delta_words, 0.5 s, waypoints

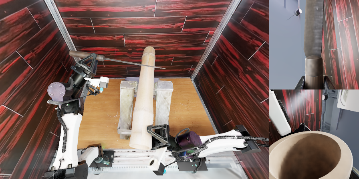R 26 425 132, -84 -54 12, 54 -84 -1, 89. L -172 278 401, 57 -49 66, -7 77 63, 25. Camera 878, -1 78 63, 100 1 0

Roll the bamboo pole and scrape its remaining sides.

R left 7 down 3 near 10 tipaway 1 ccw 2 tipright 28 open 1 L left 4 down 18 near 63 tipnear 4 cw 2 close 25
